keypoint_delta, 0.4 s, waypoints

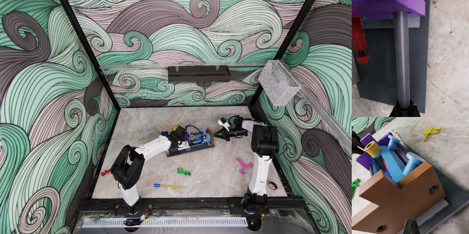R 249 834 523, -94 35 4, 21 47 86, 0. L -28 835 421, 3 95 30, 20 29 -94, 15. Camera 905, -2 77 64, 100 2 0

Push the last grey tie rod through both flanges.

R500500500 L514502504498496515504505486
